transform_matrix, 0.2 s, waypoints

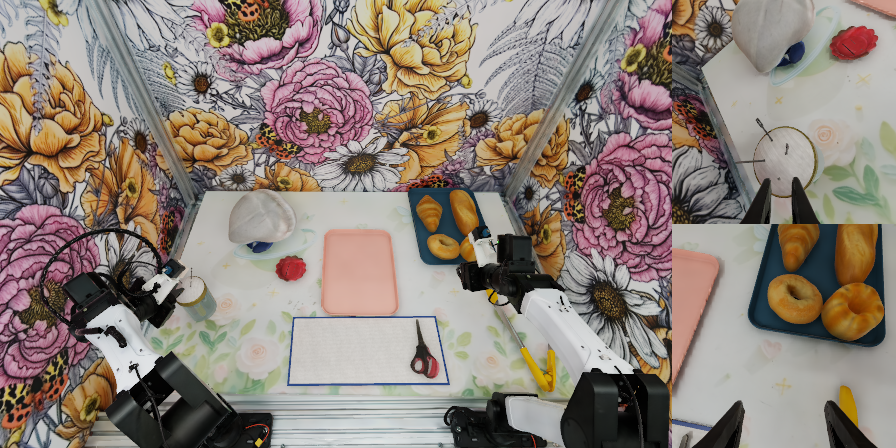R 339 -295 139, 66 11 -75, 17 -99 0, 59. L 264 436 181, 73 -23 -64, -54 -76 -35, 16. Camera -131 53 886, 65 0 -76, 0 -100 -1
right matrix: 0.736 0.167 0.656 0.339 0.125 -0.986 0.111 -0.295 0.666 0.000 -0.746 0.139; gripper: 0.059
left matrix: 0.411 -0.544 0.732 0.264 -0.605 -0.763 -0.227 0.436 0.681 -0.350 -0.643 0.181; gripper: 0.016

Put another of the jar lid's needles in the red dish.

right gripper: 0.060
left matrix: 0.382 -0.559 0.736 0.278 -0.612 -0.750 -0.252 0.427 0.692 -0.354 -0.629 0.164
